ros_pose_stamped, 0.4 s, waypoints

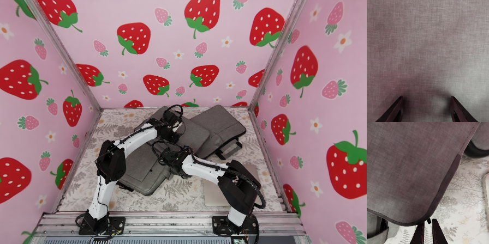R 245 -73 57, 33 -6 -94, -21 -98 -1, 13. L 435 -11 79, 34 -22 -91, -59 -81 -2, 60. Camera -92 -88 879, 63 1 -78, 0 -100 -2
right_pose: {position: {x: 0.2450, y: -0.0731, z: 0.0569}, orientation: {x: 0.979, y: -0.106, z: 0.171, w: 0.014}}
right_gripper: {position: 0.0127}
left_pose: {position: {x: 0.4350, y: -0.0114, z: 0.0790}, orientation: {x: 0.930, y: -0.303, z: 0.199, w: 0.055}}
left_gripper: {position: 0.0597}

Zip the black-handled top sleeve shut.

right_pose: {position: {x: 0.2667, y: -0.0741, z: 0.0585}, orientation: {x: 0.958, y: -0.184, z: 0.215, w: 0.044}}
right_gripper: {position: 0.0082}
left_pose: {position: {x: 0.4187, y: -0.0070, z: 0.0686}, orientation: {x: 0.935, y: -0.311, z: 0.159, w: 0.052}}
left_gripper: {position: 0.0604}
